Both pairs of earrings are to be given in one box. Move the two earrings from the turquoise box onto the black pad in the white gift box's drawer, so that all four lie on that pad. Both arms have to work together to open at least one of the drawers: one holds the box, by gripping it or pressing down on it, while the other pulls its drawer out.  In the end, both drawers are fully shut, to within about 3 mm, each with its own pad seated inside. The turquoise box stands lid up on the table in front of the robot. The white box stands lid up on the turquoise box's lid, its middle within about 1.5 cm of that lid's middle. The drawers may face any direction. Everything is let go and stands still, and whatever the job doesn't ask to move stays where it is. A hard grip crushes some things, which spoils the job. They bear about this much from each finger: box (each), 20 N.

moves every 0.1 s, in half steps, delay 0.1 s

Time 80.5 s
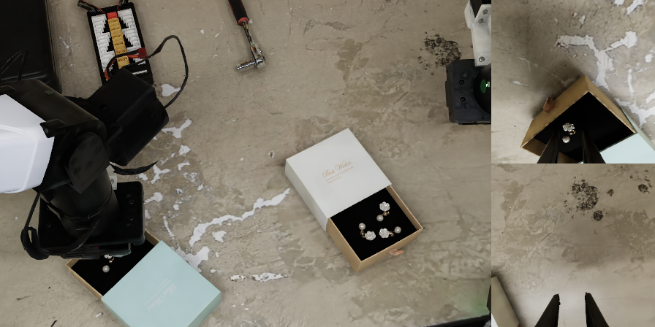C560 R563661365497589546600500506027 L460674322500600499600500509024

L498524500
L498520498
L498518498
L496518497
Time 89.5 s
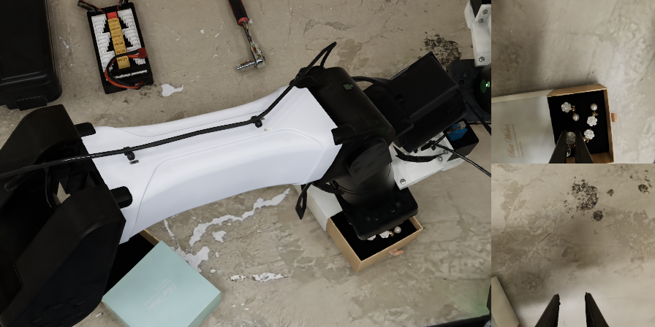C560 R563661365497589546600500506027 L535670335528595516538505408010

L495532497
L495530497
L493530496
L493526496
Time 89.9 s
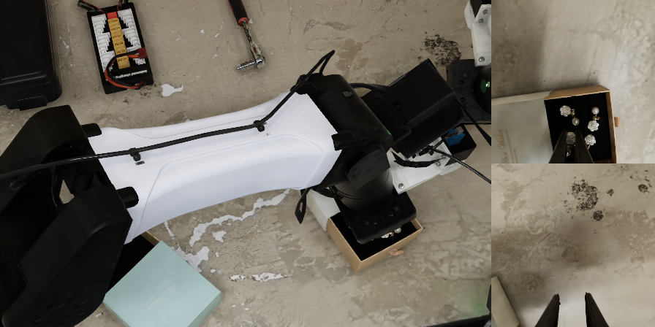C560 R563661365497589546600500506027 L536672335529594516538505408010

L493522496
L493520496
L493520496
L493518496
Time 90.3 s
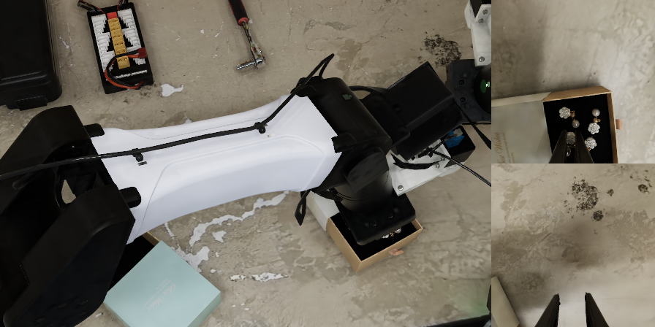C560 R563661365497589546600500506027 L535673334528594516538505408010

L495512497
L496504499502500500514
L500500500502500500507
L500496502
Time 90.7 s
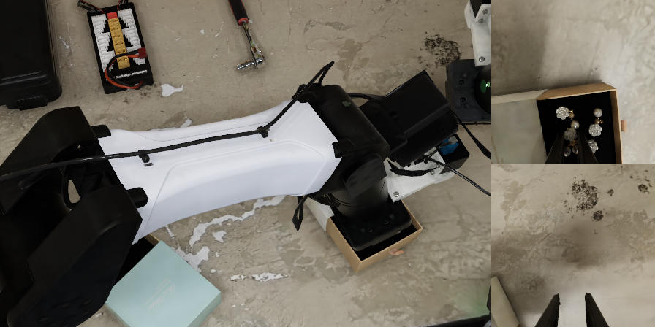C560 R563661365497589546600500506027 L534676334527595515538504408018

L502492502
L502492500
L502492500
L502492502
L502492502
L502492502
L502492502
L502492502
L502494502
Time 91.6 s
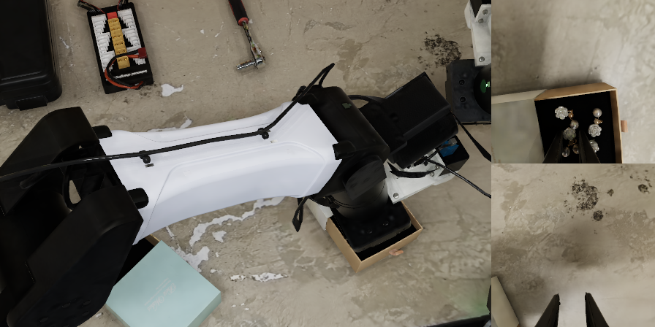C560 R563661365497589546600500506027 L535676334527595516538504408018

L500496500
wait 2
L500494500
L500492500
L500484500
L502478500
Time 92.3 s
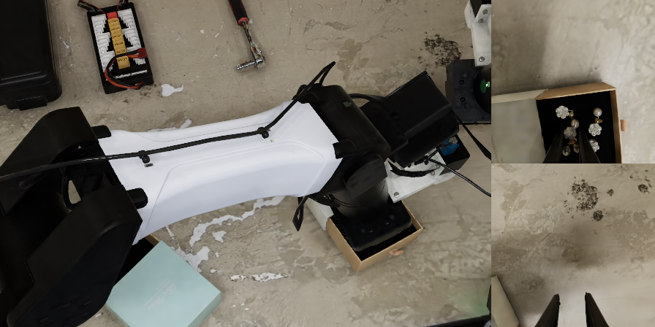C560 R563661365497589546600500506027 L534675334526595516538505408018

L502468500
L502462500
L500444500500500498482
L498430500500500498482
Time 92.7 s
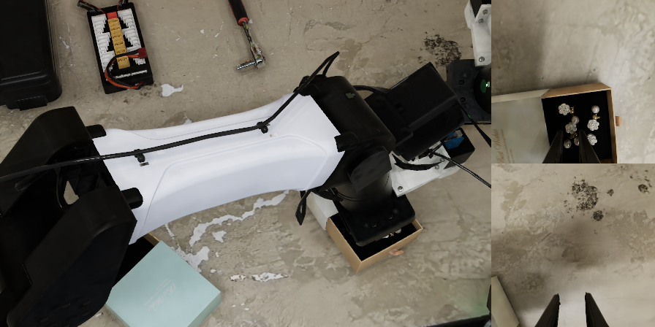C560 R563661365497589546600500506027 L535672334526595516538505408012

L493434503501504494495
L487444506502508490500
R496500487498496500522 L475460511504514480500
R491500476496494499522 L472472519505520473500
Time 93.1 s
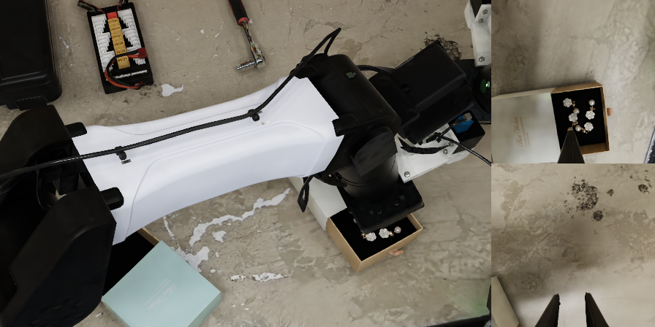C560 R563661365497589545600500506032 L535665334528594517537505407000

R480500449494488499512 L471480531507524463500
R470502423490480498500 L484476542511526455500
R472508423488482498500 L500472533510526459500
R474512417482480496500 L509466528511528457500
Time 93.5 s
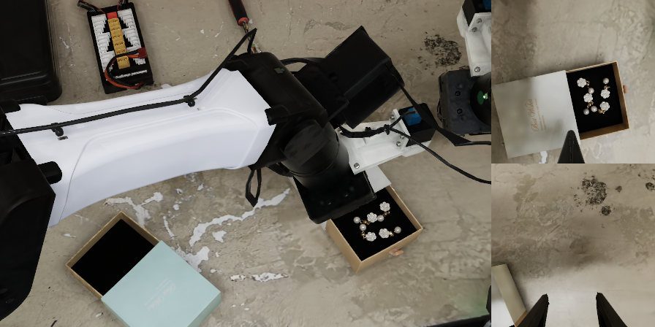C560 R560659359495589546599500512049 L526666338539591515531502405000

R473516411480478496500 L509464524511530453500
R475516411480480496500 L502468519509528457500
R476516406481480494500 L495468524507528456500
R476516404481480494500 L499464526509528455500
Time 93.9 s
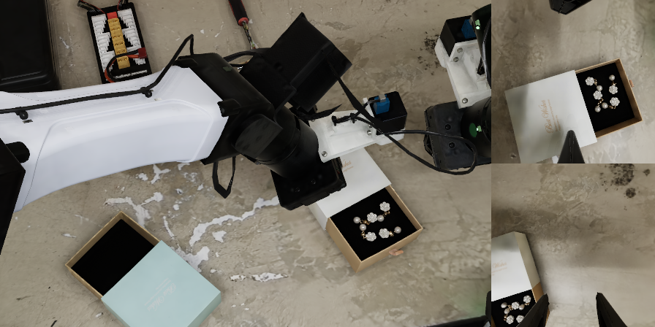C560 R554659349490591541597500524049 L524666342553584512522500402000

R481518411481484494500 L498464518509528457500
R484516407481486492500 L495464517507530454500
R484516405479488492500 L492462519506532450500
R491516421483492493500 L495462513507528456500
